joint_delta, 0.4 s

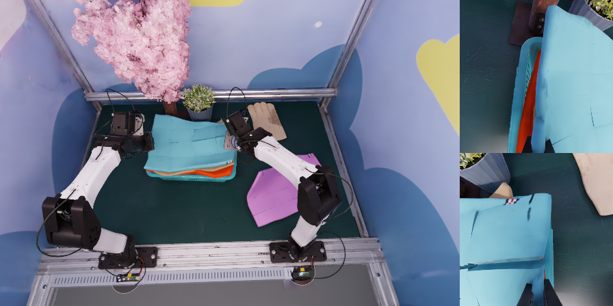R joints 35 94 80 -38 14 37, 380 -90 181, 60 12 -79, -6 -98 -20, 10. L joints -7 82 68 -37 6 -14, 381 237 185, 59 -19 -78, 0 -97 23, 9. Camera -189 -40 984, 54 -3 -84, -4 -100 1

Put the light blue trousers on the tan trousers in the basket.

R502499502513495521490 L499500499509505487491
